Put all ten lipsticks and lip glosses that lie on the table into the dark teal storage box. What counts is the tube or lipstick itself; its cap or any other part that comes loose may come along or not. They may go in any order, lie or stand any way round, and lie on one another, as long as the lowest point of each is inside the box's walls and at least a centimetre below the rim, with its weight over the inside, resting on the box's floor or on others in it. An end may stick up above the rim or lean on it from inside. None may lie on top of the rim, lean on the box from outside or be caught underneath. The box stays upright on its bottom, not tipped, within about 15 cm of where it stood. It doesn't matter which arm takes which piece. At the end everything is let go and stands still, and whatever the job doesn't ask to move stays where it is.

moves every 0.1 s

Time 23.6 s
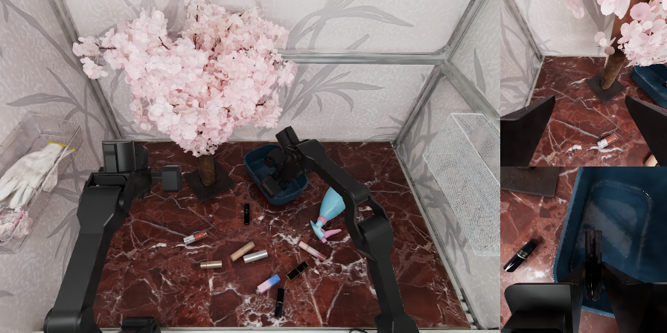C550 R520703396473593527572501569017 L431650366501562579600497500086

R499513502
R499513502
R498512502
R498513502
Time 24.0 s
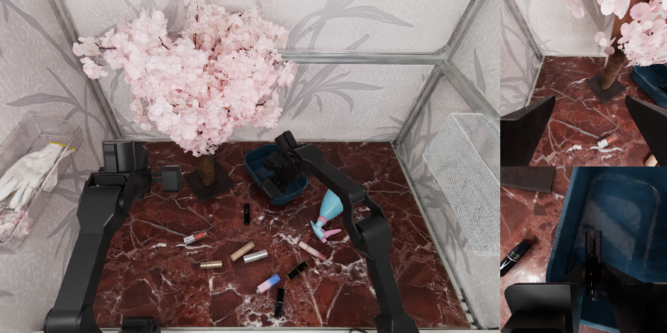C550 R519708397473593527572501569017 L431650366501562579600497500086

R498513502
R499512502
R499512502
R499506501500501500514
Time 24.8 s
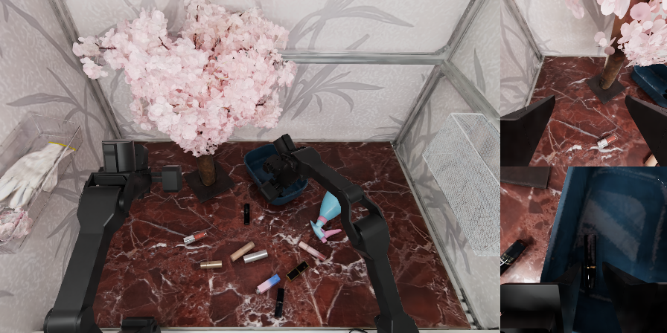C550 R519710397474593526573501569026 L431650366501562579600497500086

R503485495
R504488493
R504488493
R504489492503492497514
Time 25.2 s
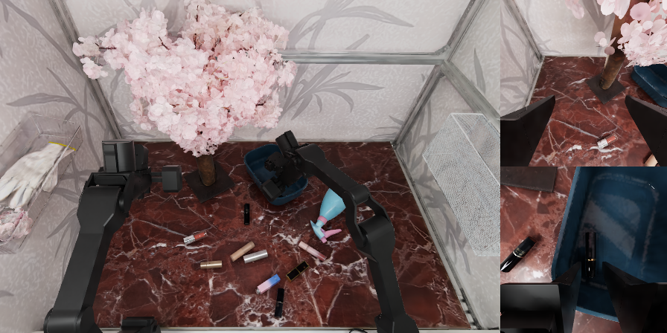C550 R520705394473593527572501570030 L431650366501562579600497500086

R504490491505485495514
R505490491506481494507
R505489491506481494500
R505489491506481494500
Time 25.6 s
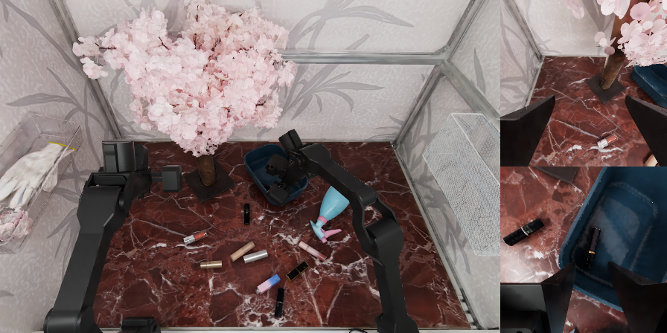C550 R522700391473593527552490585040 L431650366501562579600497500086

R504490491505481494500
R502494494503489496500
R501498498501497499500
hold
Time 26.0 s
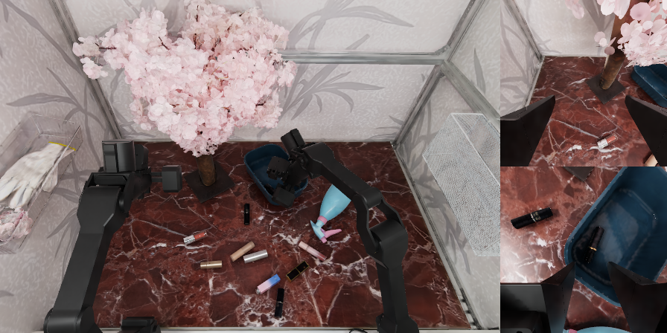C550 R523698390474593527540485591040 L431650366501562579600497500086

hold
hold
hold
R493503489499495498500
R475514460496484494500
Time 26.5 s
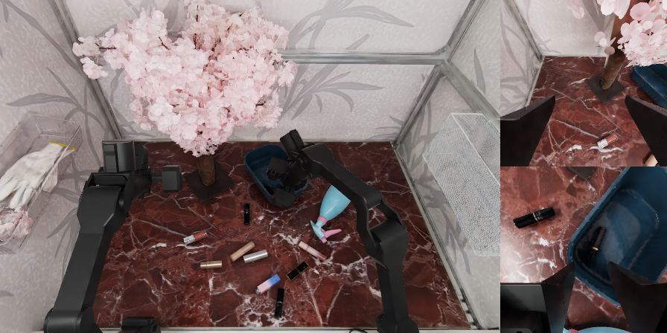C550 R521699386474593524535486592040 L431650366501562579600497500086

R460524425492471490500
R457530399489461487500
R468529393489459486500
R483523407491465488500
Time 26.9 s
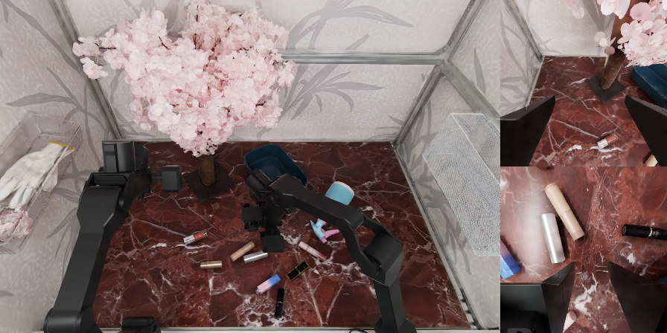C550 R507709349484599499483498599040 L431650366501562579600497500086

R494515439494477492500
R499505475498491497500
R501500496
hold
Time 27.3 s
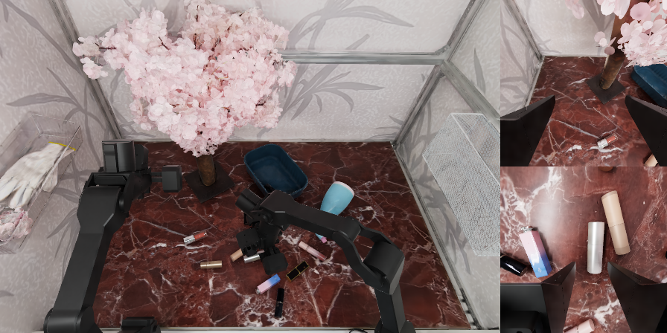C550 R506711339489599494470503595040 L431650366501562579600497500086

hold
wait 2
R499506501
R497512501
R497515501
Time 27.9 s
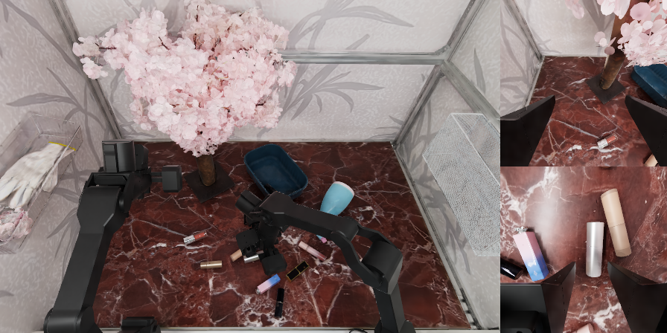C550 R505714339489599494470502595040 L431650366501562579600497500086

R497514500
R497514499
R498515499
R500509499500501499471
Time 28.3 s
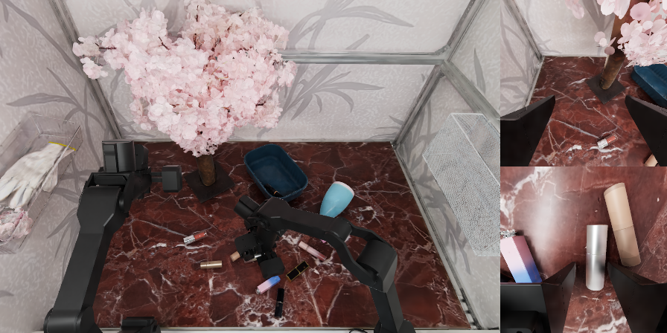C550 R504719339489599494470502595034 L431650366501562579600497500086

R501504500500501499471
R501500500500500500484
R501500500500500500494
R500495500500500500493
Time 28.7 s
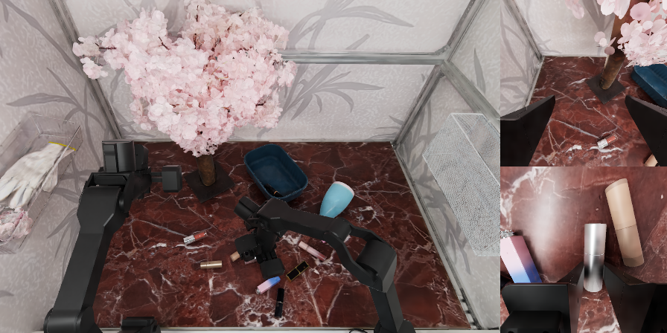C550 R505719339490599494471502596019 L431650366501562579600497500086

R500489500500500500493
R499485500
R499485500
R497485499499508500490
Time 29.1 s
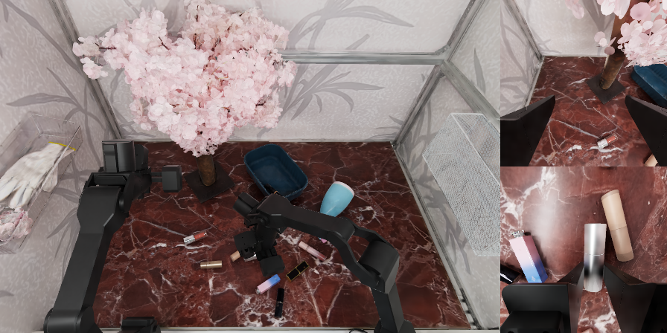C550 R504714339489599494472503596019 L431650366501562579600497500086

R496485498498516499490
R495486497497520499504
R494487497497520499500
R493487497497521500500
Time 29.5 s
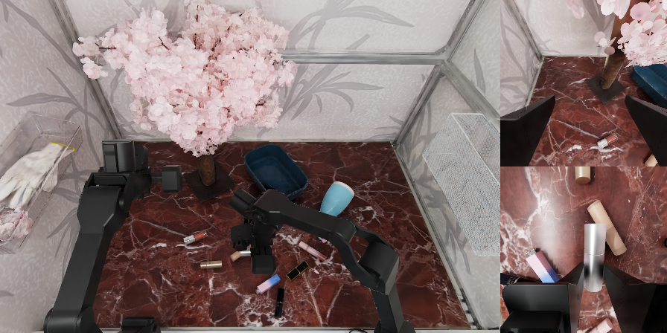C550 R502709337490599494498506600019 L431650366501562579600497500086

R493487496497521500490
R496492498499512500490
R499498500500504499504
hold
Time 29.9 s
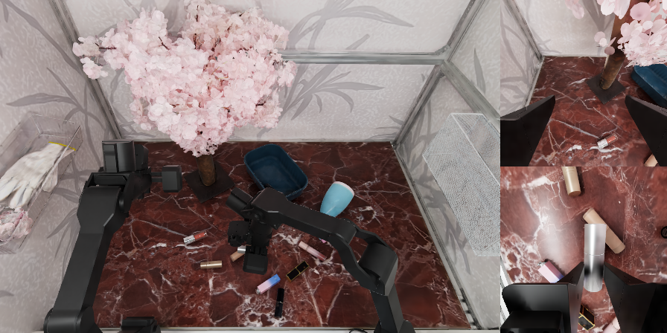C550 R501706336489599495513507599019 L431650366501562579600497500086

hold
R500499500500500500490
hold
R500500500500500500504
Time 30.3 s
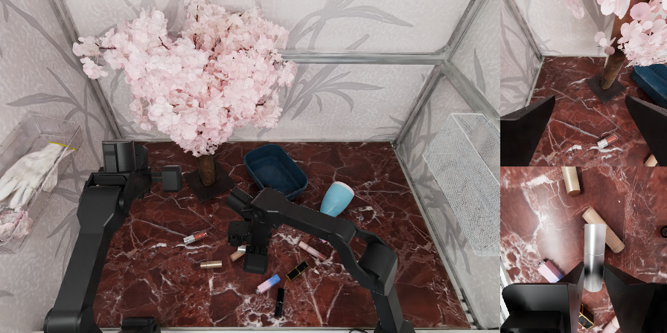C550 R501706336490599495513507599019 L431650366501562579600497500086

hold
hold
R502499514501506501500
R509494551504521504490
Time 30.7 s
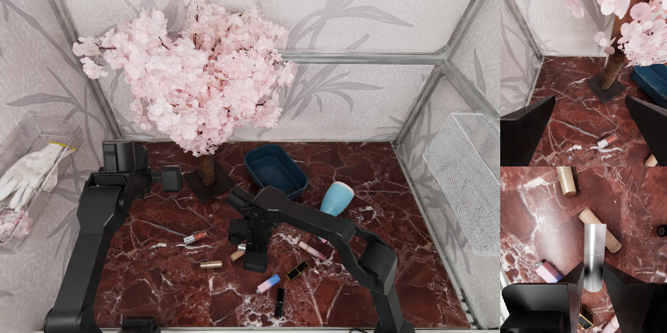C550 R501706340488599496519506598019 L431650366501562579600497500086

R525488594507540507490
R547484621510552508504
R565482624511555509500
R570484603509548508500
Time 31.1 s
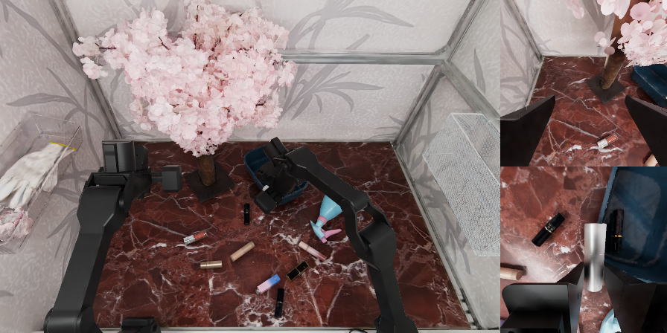C550 R521700384484596521577500564019 L431650366501562579600497500086

R553490564506532505490
R523496525503513502490
R502499504501502501504
hold
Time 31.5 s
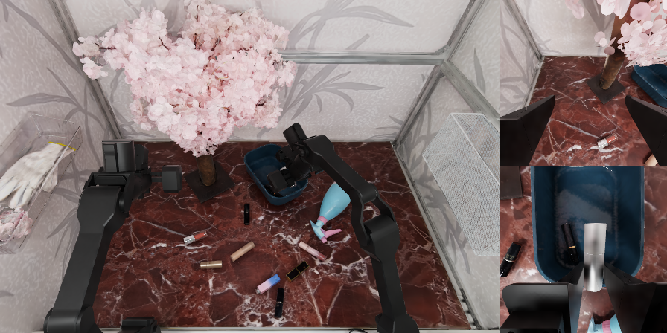C550 R530699395485595527588500547019 L431650366501562579600497500086

hold
hold
R501500500500500499490
hold
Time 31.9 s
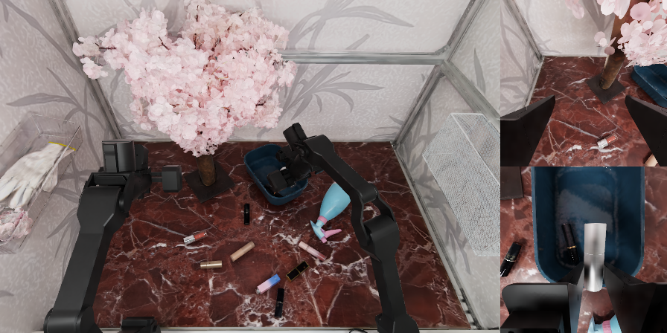C550 R530699395485595527588500548019 L431650366501562579600497500086

R499505501500500500504
R499511502
R499514502
R499515502500500500490
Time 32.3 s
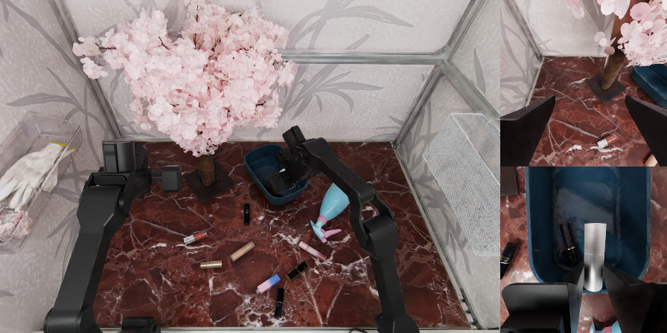C550 R530703395485595527588500547019 L431650366501562579600497500086

R498514502
R499514502500500500504
R499514502
R499514502
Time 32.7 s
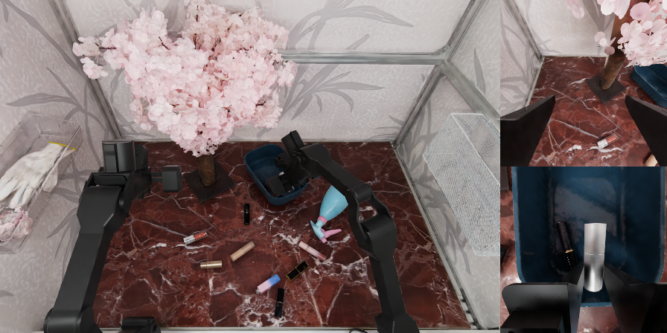C550 R529708396485595528588500547019 L431650366501562579600497500086

R499513502
R499514502499500500490
R500508501499500500514
R500502500500500500513
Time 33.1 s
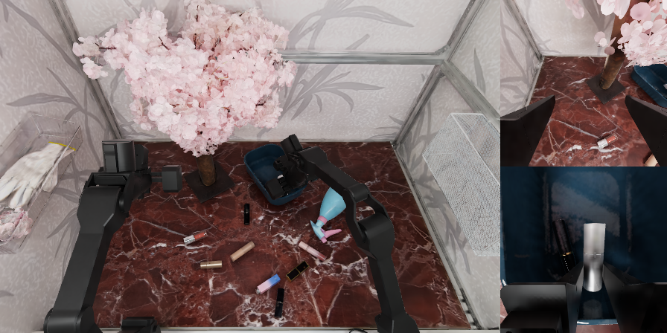C550 R529712397485595527588500547027 L431650366501562579600497500086

R500493499500500500510
R499488498
R499485497499508502508
R499486496498515504509
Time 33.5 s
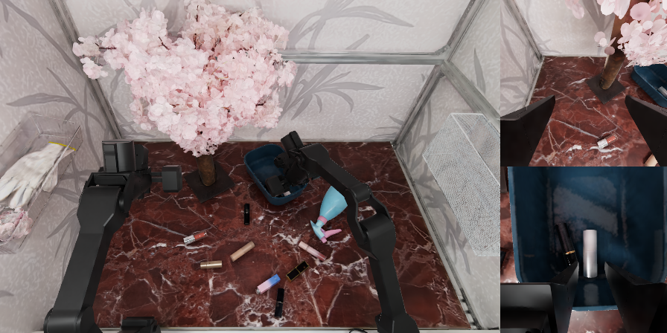C550 R529708396485595527591502542036 L431650366501562579600497500086

R499486495497519506506
R499487494496519506500
R500487493496520506500
R500487493496520506500
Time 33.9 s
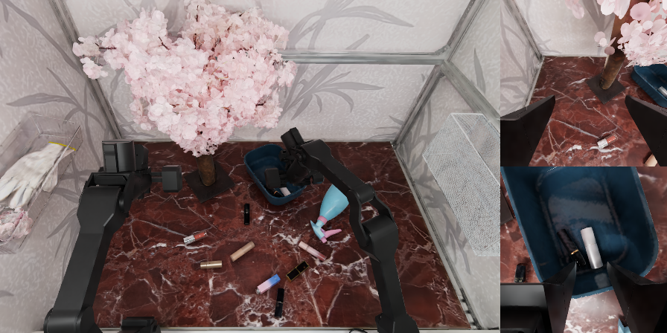C550 R528703394485595527598511515039 L431650366501562579600497500086

R499487492497519506500
R499487492497519506500
R499492495498511504500
R500499498499504501500
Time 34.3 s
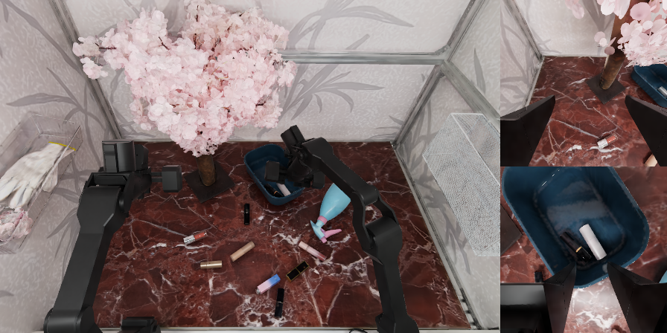C550 R527698391485595528598517494039 L431650366501562579600497500086

hold
hold
hold
R497502494498500500500
R487504480495500501500
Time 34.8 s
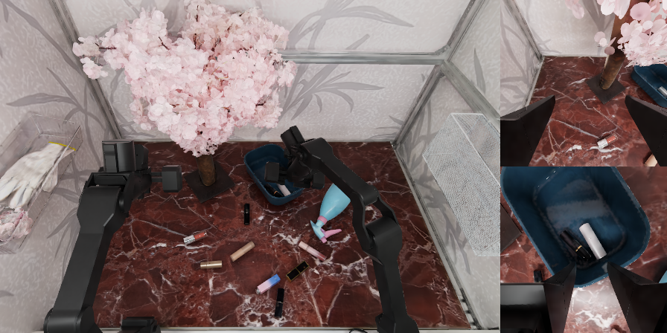C550 R527699390485595526598517494039 L431650366501562579600497500086

R477508459491500502500
R469513438487500502500
R468515421483500501500
R472516409481501500500
